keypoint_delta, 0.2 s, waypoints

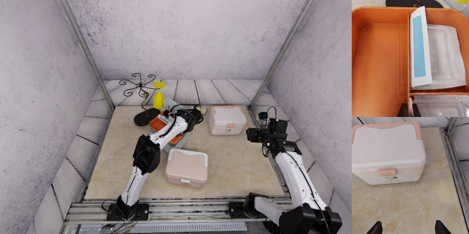R 421 655 457, 4 65 76, 100 0 -5, 58. L -21 724 535, -46 73 50, 64 -11 76, 3. Camera 900, 1 76 65, 100 -1 0

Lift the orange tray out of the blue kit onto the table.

R500500500496500500504500500 L449462461505498506508496516
